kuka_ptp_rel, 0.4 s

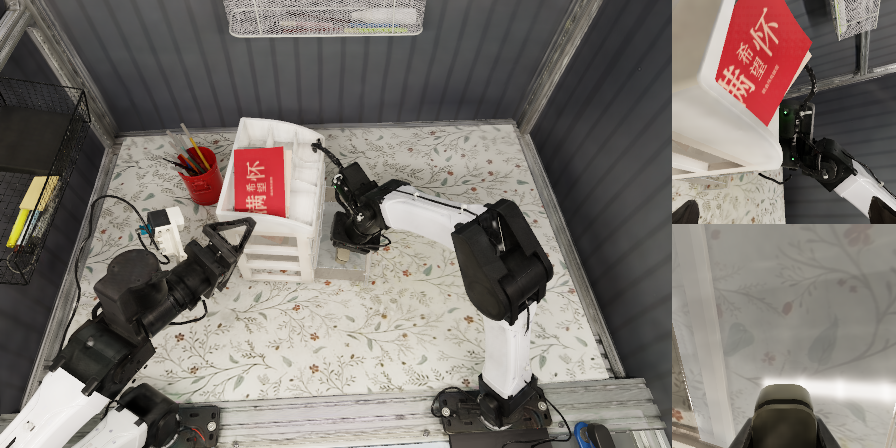R joints 32 114 78 -36 -8 45, 352 -47 41, 17 29 -94, -16 -93 -32, 27. L joints -32 38 34 -9 7 -69, 240 132 277, 76 -61 -23, -4 -39 92, 96. Camera -94 -2 851, 53 -3 -85, -5 -100 0

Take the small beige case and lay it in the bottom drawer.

R: PTP_REL {A1 0.11, A2 0.17, A3 -0.07, A4 0.19, A5 0.13, A6 0.15}
R: GRIP(0.0)
L: PTP_REL {A1 7.27, A2 -6.00, A3 0.11, A4 -7.11, A5 0.92, A6 3.86}
L: GRIP(96.4)
